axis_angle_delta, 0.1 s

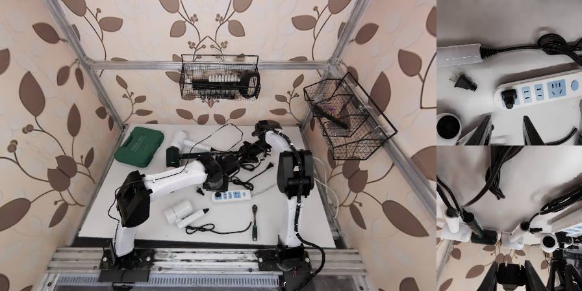R 408 -143 114, -5 69 -72, -97 -19 -12, 27. L 267 -44 112, 25 -5 -97, -11 -99 2, 33. Camera -121 -58 878, 63 1 -78, 1 -100 -1

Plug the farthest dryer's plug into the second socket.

right position: -2.8 5.5 3.4; rotation: 0.76 -0.24 0.60 18.7; gripper: 1.6
left position: 3.0 0.1 4.7; rotation: -0.18 -0.56 -0.81 23.6; gripper: 3.4
